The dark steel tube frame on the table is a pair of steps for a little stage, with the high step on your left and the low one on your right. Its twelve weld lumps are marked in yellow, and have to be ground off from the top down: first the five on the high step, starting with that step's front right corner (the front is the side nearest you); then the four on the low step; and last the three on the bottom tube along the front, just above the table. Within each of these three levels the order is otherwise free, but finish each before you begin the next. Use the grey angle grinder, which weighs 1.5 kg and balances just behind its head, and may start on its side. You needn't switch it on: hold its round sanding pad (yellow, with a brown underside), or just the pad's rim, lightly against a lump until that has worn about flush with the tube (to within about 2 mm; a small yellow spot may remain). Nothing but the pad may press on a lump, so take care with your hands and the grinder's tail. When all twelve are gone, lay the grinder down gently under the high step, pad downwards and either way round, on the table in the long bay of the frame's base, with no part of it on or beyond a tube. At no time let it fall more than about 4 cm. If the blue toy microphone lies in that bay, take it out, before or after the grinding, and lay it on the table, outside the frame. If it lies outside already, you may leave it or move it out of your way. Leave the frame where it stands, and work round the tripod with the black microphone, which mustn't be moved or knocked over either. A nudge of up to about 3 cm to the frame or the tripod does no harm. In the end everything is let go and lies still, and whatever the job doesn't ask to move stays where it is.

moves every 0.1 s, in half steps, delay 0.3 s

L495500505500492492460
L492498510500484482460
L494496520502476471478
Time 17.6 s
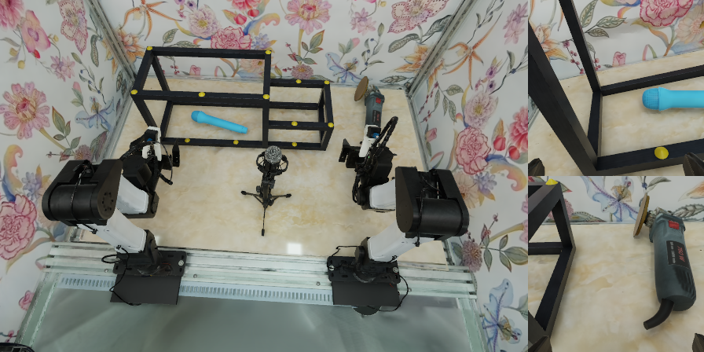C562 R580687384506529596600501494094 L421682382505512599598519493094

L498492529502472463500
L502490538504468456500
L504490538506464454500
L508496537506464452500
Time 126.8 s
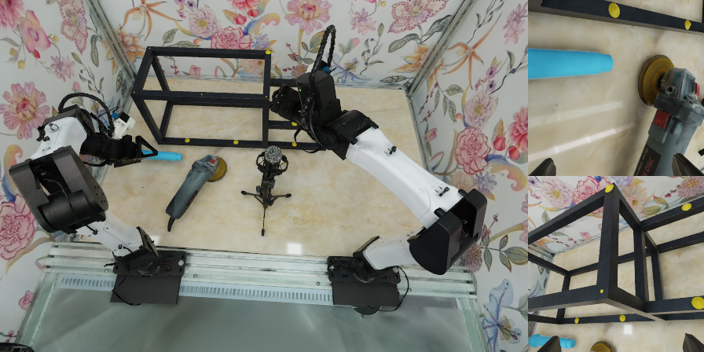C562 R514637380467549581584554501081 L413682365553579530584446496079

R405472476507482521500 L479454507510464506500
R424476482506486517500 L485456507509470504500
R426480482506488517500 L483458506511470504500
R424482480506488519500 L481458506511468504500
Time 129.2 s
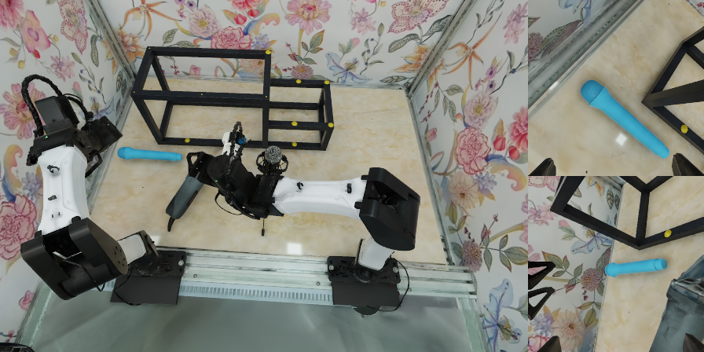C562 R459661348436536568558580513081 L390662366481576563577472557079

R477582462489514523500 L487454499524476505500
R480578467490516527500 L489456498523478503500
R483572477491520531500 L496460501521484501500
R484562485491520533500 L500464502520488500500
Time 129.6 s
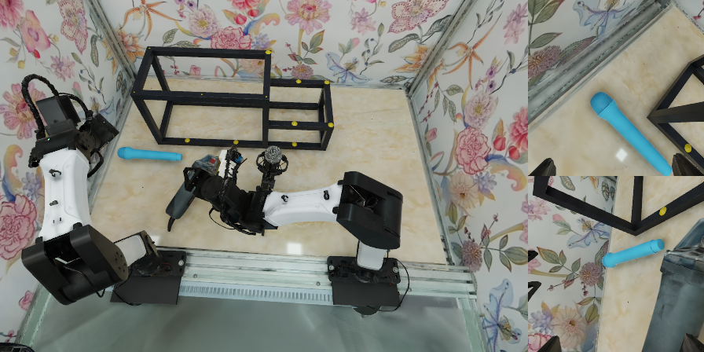C562 R454672342436535568553584507081 L387659366471572563571472564079

R488550492493520532500 L505466503518492500500
R496530499495516526500 L507468503518494498500
R503524505497516523500 L507470503516496498500
R510522508499514521500 L507472505516498497500
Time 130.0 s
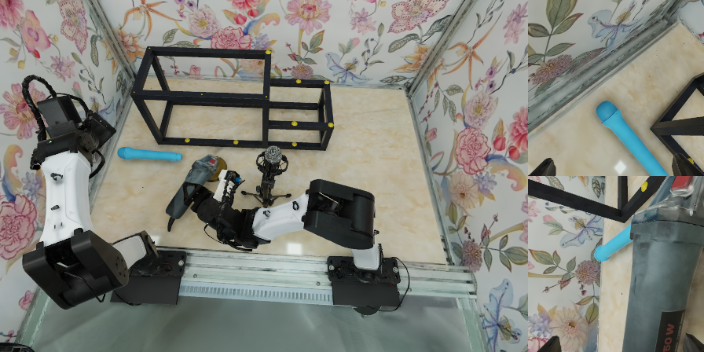C562 R451684337437531571544590499081 L385658365465569563568472568079

R512530508500514516500 L509472504516498497500
R512532506500512508500 L509476504514500497500
R511528504499508504500 L509484504510500498500
R511524502500506502500 L505496505
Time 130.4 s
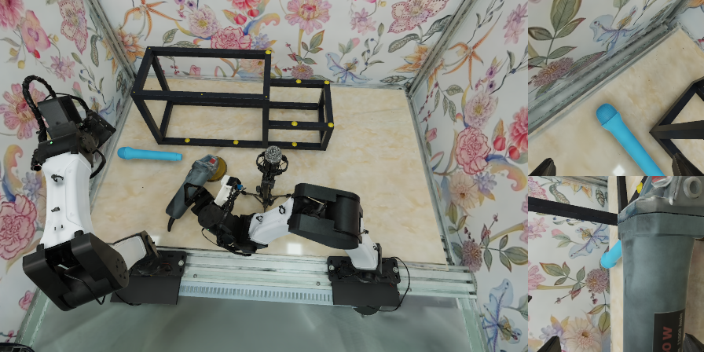C562 R450687338438525575533594495081 L385656365463567564566471569079

R510528500 L505502503
R513536501499504496500 L502504502
R515540501499504494500
R513532501499504494500
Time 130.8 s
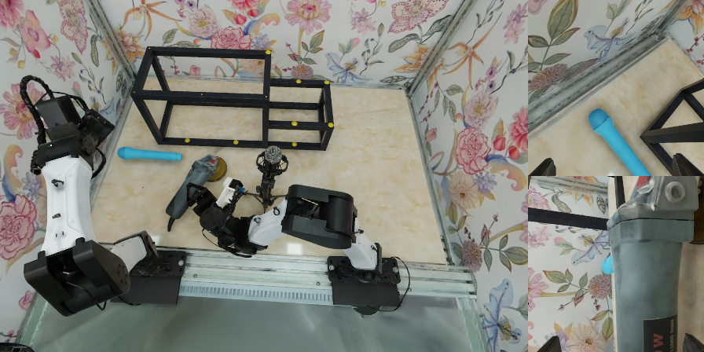C562 R451689339440523577528596494081 L385653366463564567566467568079

R511528502501504496500
R510524500501504496500
R510524500501504494500
R510522500501502494500
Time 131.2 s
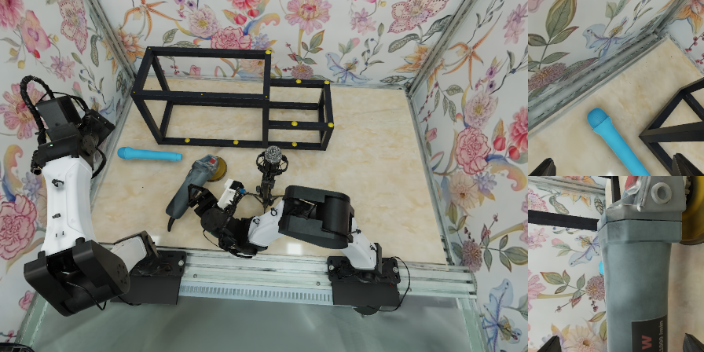C562 R451691339441523577528596493081 L386654366463564567566466568079

R508522498
R508520498
R506516499
R502506498
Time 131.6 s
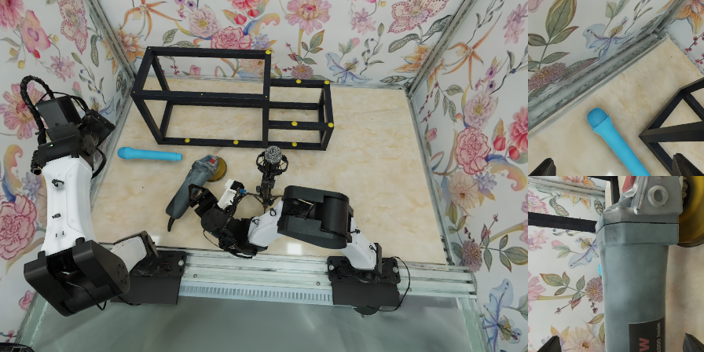C562 R452692339441523578528596493081 L386654366463564567566466568079

hold
hold
hold
hold
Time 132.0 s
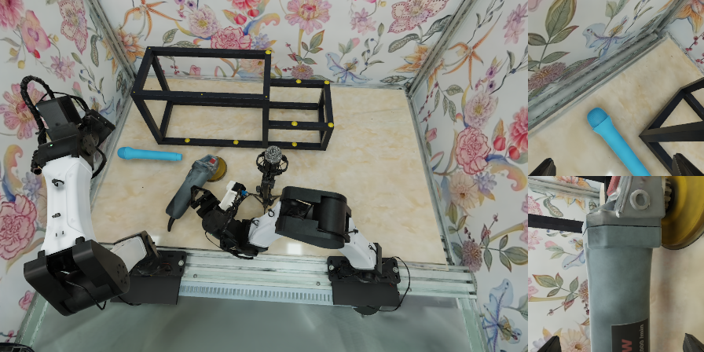C562 R453694339442524578531595493081 L386654366463564567566466568079

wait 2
R489504513500498500493
R475510526500498500493
R462508541501496504495
R454500551502496510500
R457494557505496513500
R460492552505496515500
R466492540505496515500
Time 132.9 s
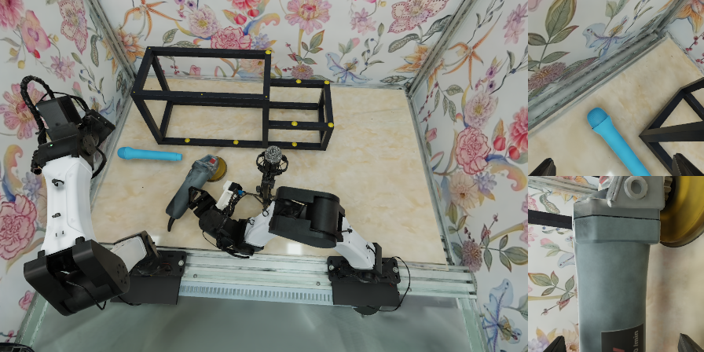C562 R450697341442524578532595494075 L386654366463564567566466568079

R471492533505496513500
R476490528503496512500
R483494524502498508500
R490496519
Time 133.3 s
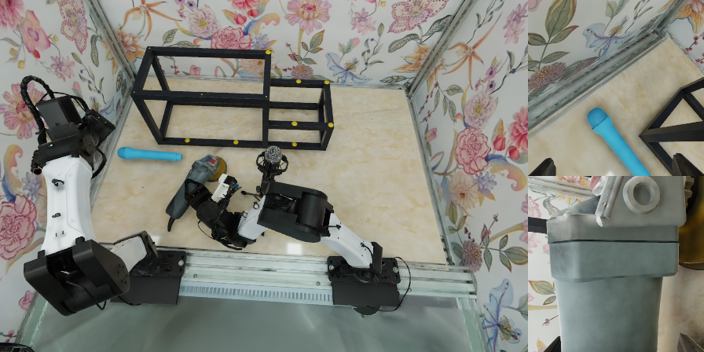C562 R445699349441520578527596496075 L386654366463564567566466568079

R493496514
R494498512
R494498510
R494498510500498502460
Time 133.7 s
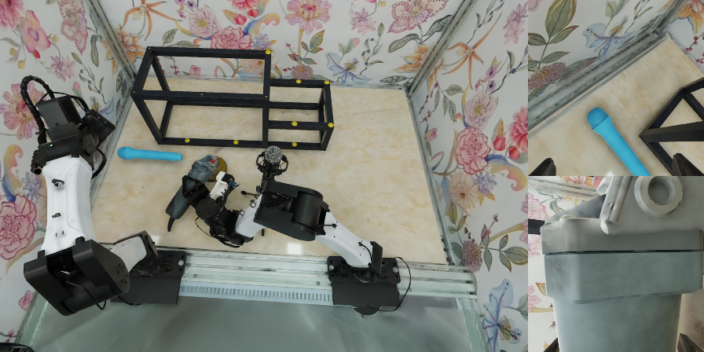C562 R443698351441517579524597497074 L386654366463564567566466568079

R494498510500498502460
R496500509500498500460
R498502509500498498460
R500502508500500498460
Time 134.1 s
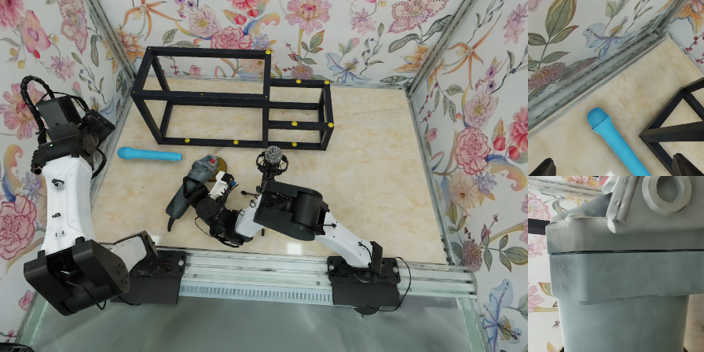C562 R443698351440516579522597498057 L386654366463564567566466568079

R502502508
R498466509505502511490
R494430510509504523490
R494394510514504534490
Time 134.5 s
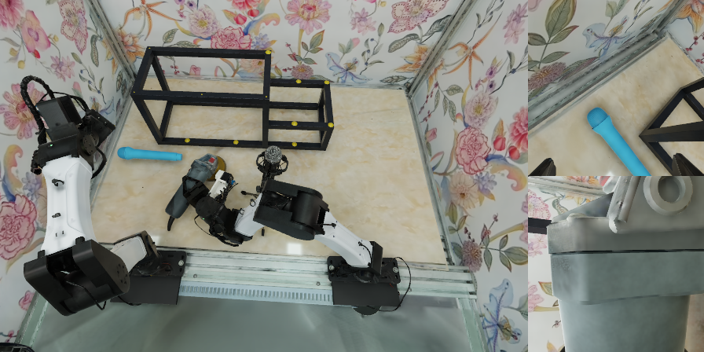C562 R442698351439516578523597498057 L386654366463564567566466568079

R492356512516506546490
R494322512521506557490
R494324512520508555490
R494326512520508555490
R494326512520508555490
R494326512520508555490
R494326512520508555490
R494326512520508555490
R494328510520508555490
R494328510520506555490
R494330508520506555490
R493332504520504555490
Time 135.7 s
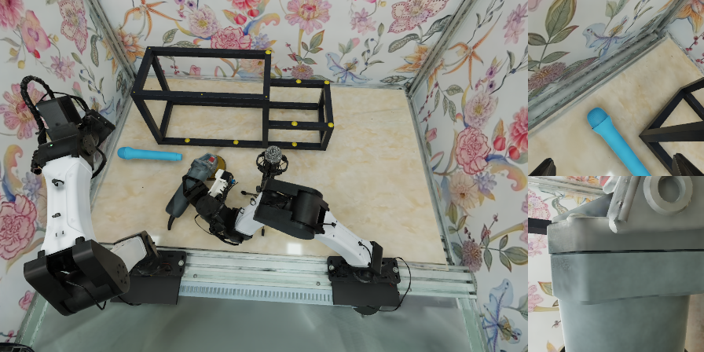C562 R442698352439516578523597498057 L386654366463564567566466568079

R490336500519502555490
R489344496516498554490
R490324494520498561490
R492350494519496557490
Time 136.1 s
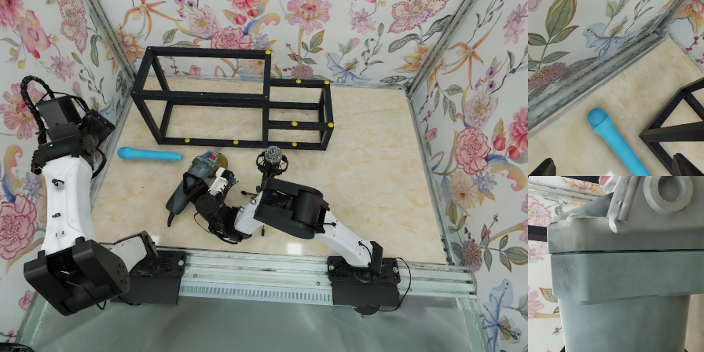C562 R443695354442514580523597499057 L386654366463564567566467568079

R498356492519498555490
R502368491516496552490
R501402487513494540490
R497426488510492535490
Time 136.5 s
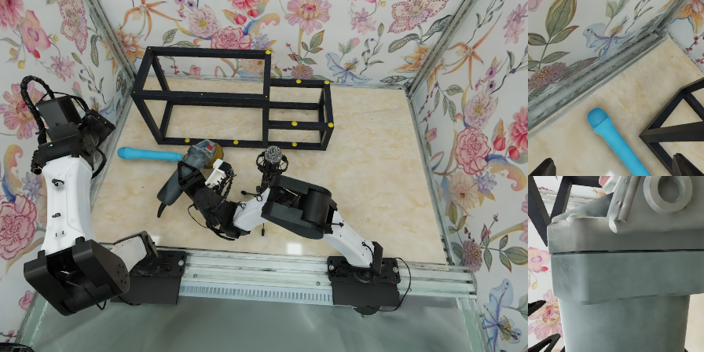C562 R442679355443502582509599504057 L386654366463564567566467568079

R493444485509488531490
R492456483508488527490
R490460482508486525490
R489460480508486525490
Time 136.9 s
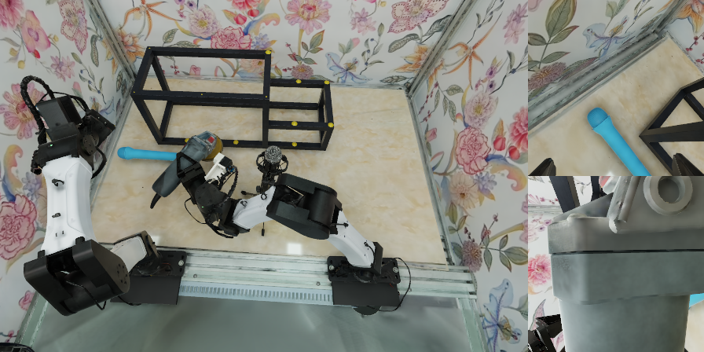C562 R443670356447495584501600507057 L386654366463564567566467568079

R490460484508486525490
R491464486507486523490
R493468487507490521490
R498470490506492519490
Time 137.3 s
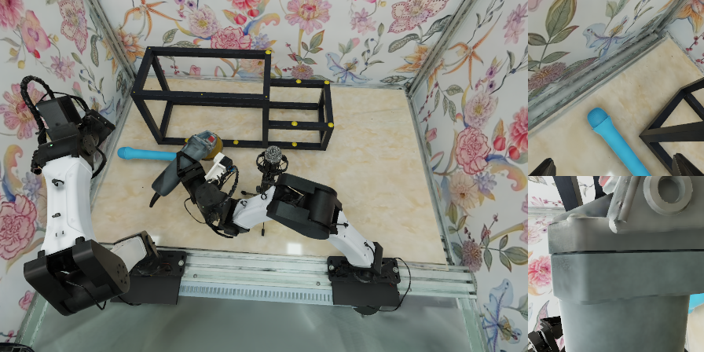C562 R443669356446493584499600507057 L386654366463564567566467568079

R495442487508492517490
R492414483510490516490
R490374476514486515490
R487336468518484516490
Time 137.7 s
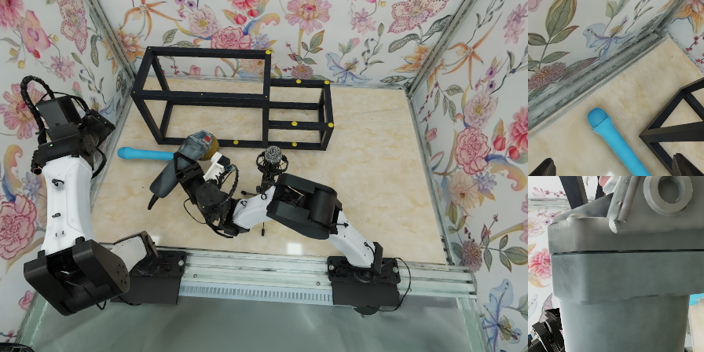C562 R441669355442492581497600508057 L386654366463564567566467568079

R492344473518488518490
R489326470523484521490
R489324468525478519490
R492324473527472512490
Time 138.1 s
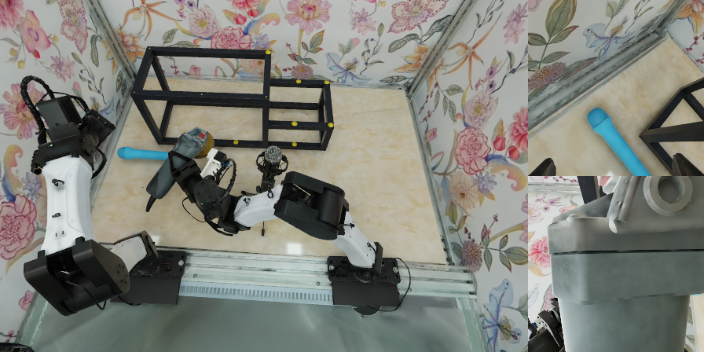C562 R439662352437493577499600509057 L386654366463564567566467568079

R495320479529468510490
R498354484525476511490
R517354513523480511490
R535354535520482508490
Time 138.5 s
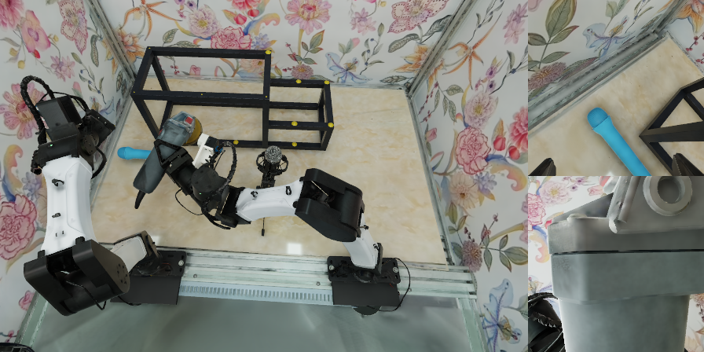C562 R436644348428487568496599515057 L386654366463564567566467568079

R555356562519482502490
R553370552516488507490
R564360555519490510490
R564362547519490510490
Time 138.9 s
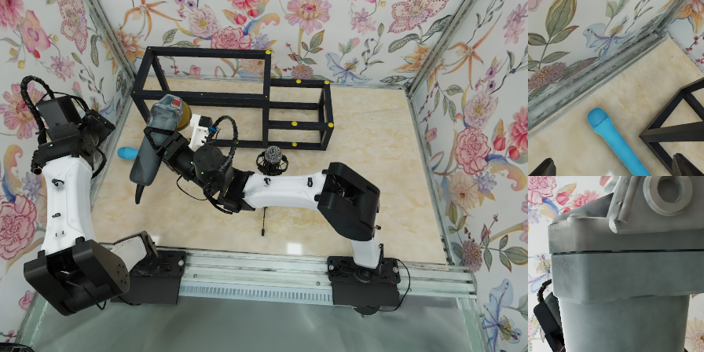C562 R436632350418488556499598519057 L386654366463564567566467568079

R565364543519486510490
R566364537519486510490
R572368539521488510490
R576370545521490510490
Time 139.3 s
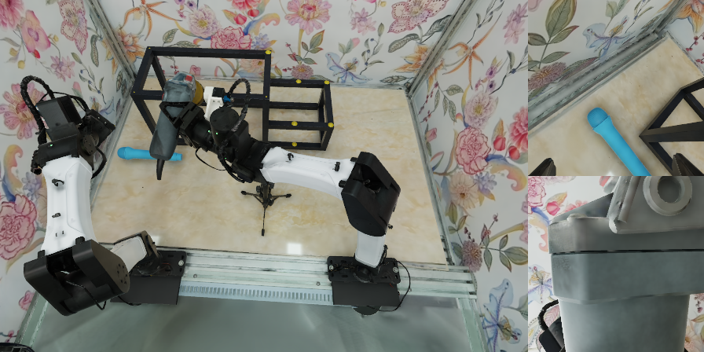C562 R445627362415498553507598516057 L386654366463564567566467568079

R578374546523492509490
R580378546523492509490
R581384543525492509490
R580390537524492507490
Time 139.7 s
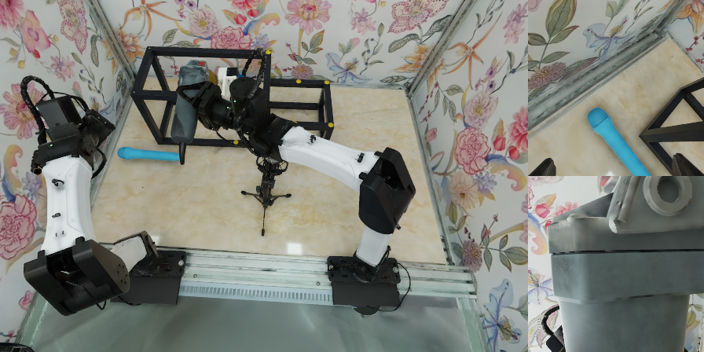C562 R455624371412507547514598512057 L386654366463564567566467568079

R579396534524490507490
R579400532524490505490
R576404528525488503490
R577412526523488503490
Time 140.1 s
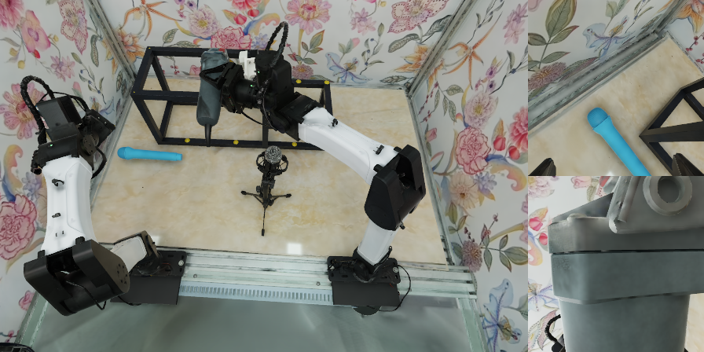C562 R468622381411515544520598507057 L386654366463564567566467568079

R576420526523486503490
R573432525521484501490
R572446521516484500490
R570460521514482499490
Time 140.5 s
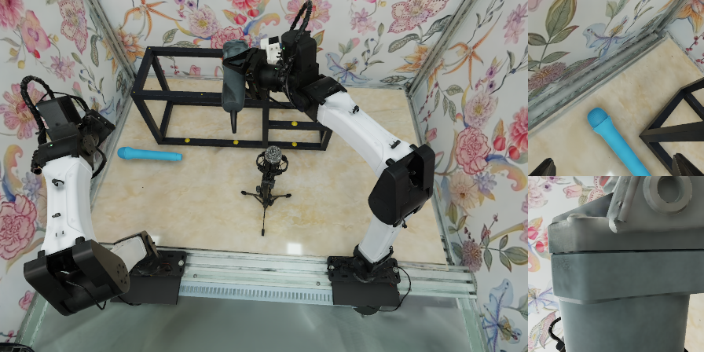C562 R481620388411521541524597504057 L386654366463564567566467568079

R566476520510482498490
R564492521505480497490
R563508525500478498490
R559524528495478497490
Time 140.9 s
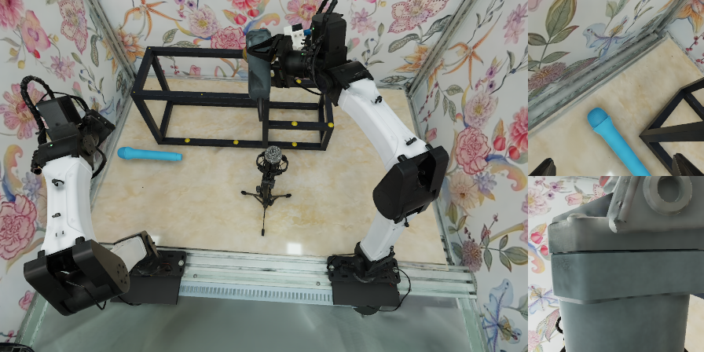C562 R496615393411523539526596503057 L386654366463564567566467568079

R552540531492478500490
R543552529488480501490
R532556524486480501490
R520552518486480503490
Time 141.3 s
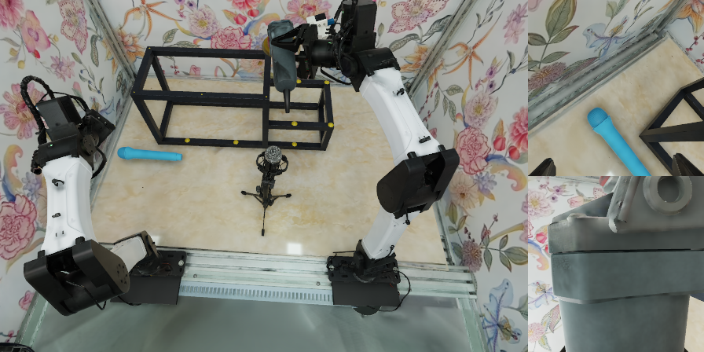C562 R509612395410524536528596504057 L386654366463564567566467568079

R509538512489478505490
R502528508494478508490
R500520508496478509490
R499518506496480509490
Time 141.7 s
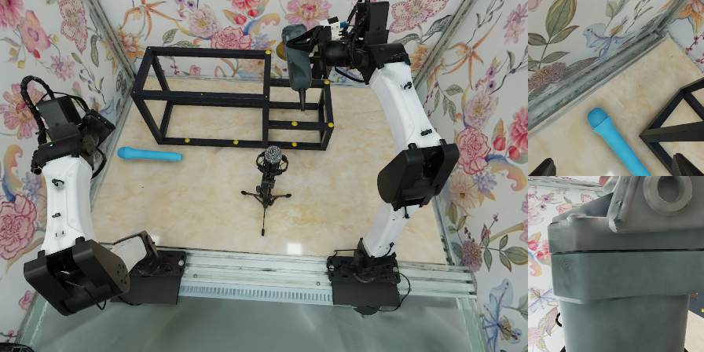C562 R518617399411529536530595498057 L386654366463564567566467568079

R500520510494480510490
R501524512494482510490
R501530514492482510490
R498532511492482510490
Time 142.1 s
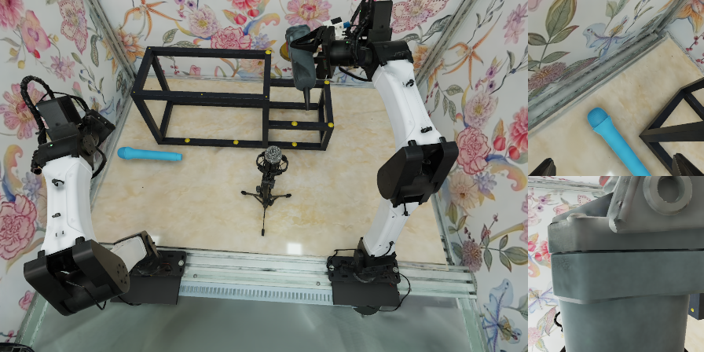C562 R520618400411530535531595498057 L386654366463564567566467568079

R494530508492482510490
R489526505492480510490
R486524501492480510490
R484524502492480510490
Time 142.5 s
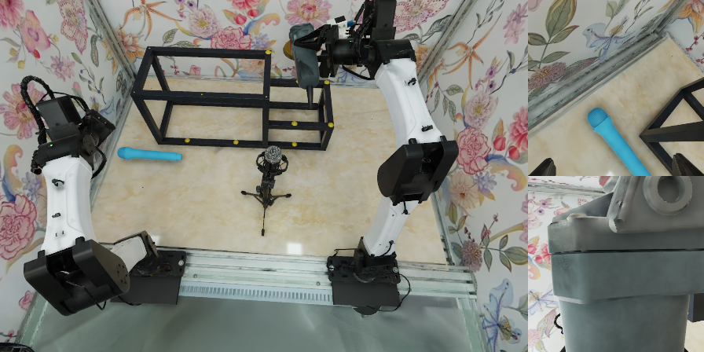C562 R522618402412529536531595498057 L386654366463564567566467568079

R484524502494480510490
R486522501494482510490
R489516496494484508490
R492502492497488507490
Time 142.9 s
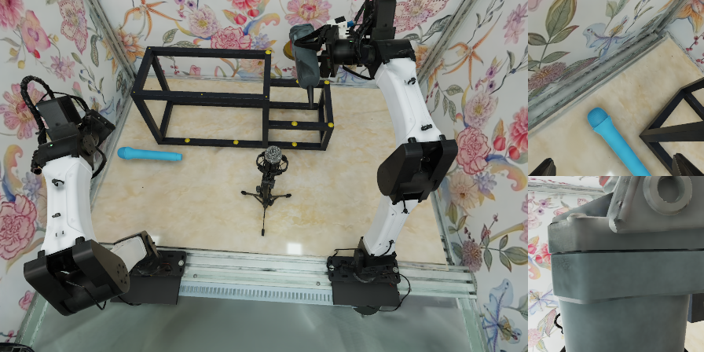C562 R522619403411529535530595497057 L386654366463564567566467568079

R495486485501490506490
R496478482503492505490
R496478482503494505490
R499484488
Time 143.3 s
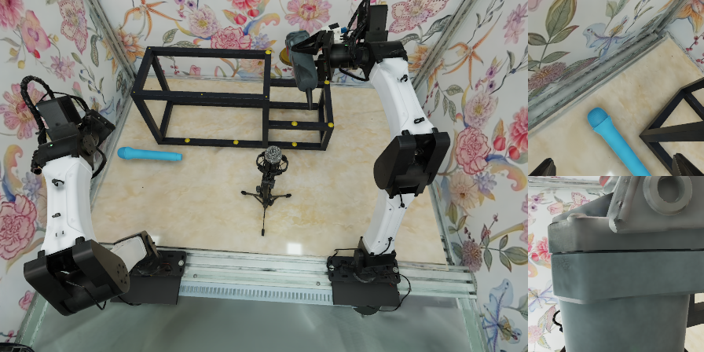C562 R521624405409529530529596495057 L386654366463564567566467568079

R500492492
R501494496
R503494495
R503494497
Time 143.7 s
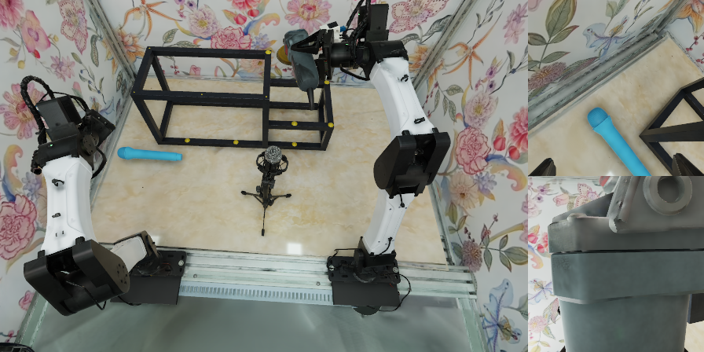C562 R520622403407526527527596497057 L386654366463564567566467568079

R501494496
R501494496
R502494498
R502498500
R502502502
R501508504
R501508506
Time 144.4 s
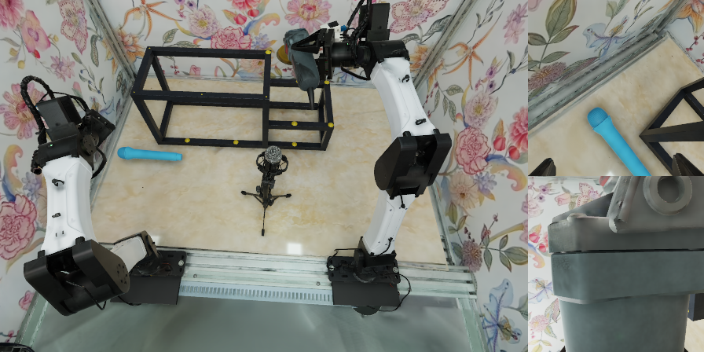C562 R520621402407526527526596497057 L386654366463564567566467568079

R502508508
R502504508
R502502508
R484488522504504499490
